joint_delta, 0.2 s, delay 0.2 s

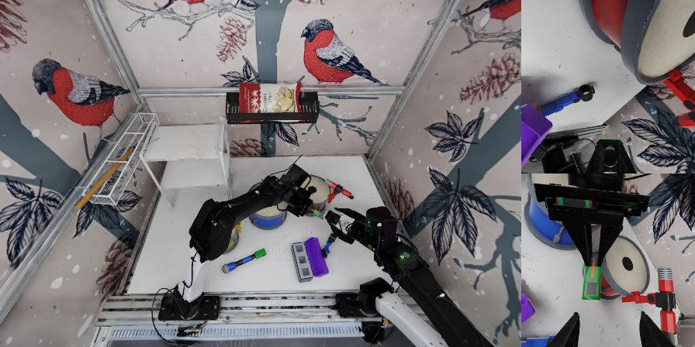R joints 18 35 33 -27 -8 -48, 242 -204 212, 77 40 -50, 64 -49 59, 51. L joints -48 120 103 -37 25 -100, 304 -140 159, 3 -67 -74, 68 -53 51, 11. Camera -124 59 879, 65 -1 -76, -1 -100 0

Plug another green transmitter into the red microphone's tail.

R500500500500500500501 L503493520504518497489
